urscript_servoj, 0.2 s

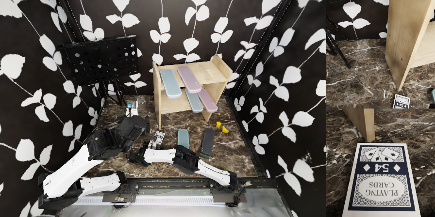R joints 76 154 124 -71 63 102, 261 113 12, 83 -31 -45, -35 -94 0, 93. L joints -58 57 85 -67 -48 -31, 215 188 389, 90 -7 -44, -7 -100 1, 88. Camera -138 79 887, 64 -2 -77, -1 -100 1
servoj([1.3248, 2.6946, 2.1657, -1.2312, 1.0910, 1.7832]) # right
rq_move(4) # right
servoj([-1.0049, 1.0017, 1.4850, -1.1631, -0.8299, -0.5459]) # left
rq_move(17) # left

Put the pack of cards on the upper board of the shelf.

servoj([1.2669, 2.6160, 2.0548, -1.0444, 1.0816, 1.6334]) # right
rq_move(1) # right
